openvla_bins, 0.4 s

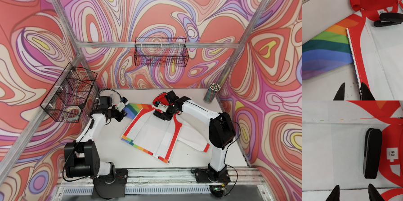R 93 115 898, -36 45 81, 47 -66 58, 38. L -179 87 853, 47 6 88, 75 51 -43, 20. Camera 878, 0 -64 -77

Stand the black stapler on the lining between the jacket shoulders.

135 135 104 129 128 128 105 128 128 128 128 128 128 54
